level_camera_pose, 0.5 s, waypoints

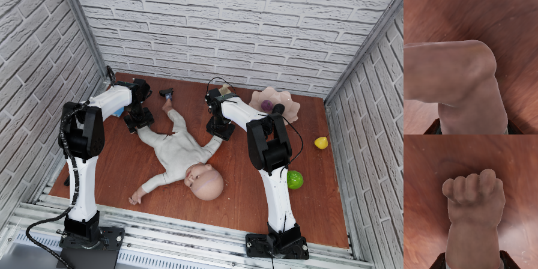R 93 815 538, 3 99 12, 87 3 -50, 42. L -241 805 563, 0 100 4, 84 -3 54, 50. Camera 846, 2 83 56, 100 -2 0
R523704385503599512587503450042 L440701391500600504584497554050

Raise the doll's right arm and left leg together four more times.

R524704385504599510588502452035 L441704389504600500586497552044
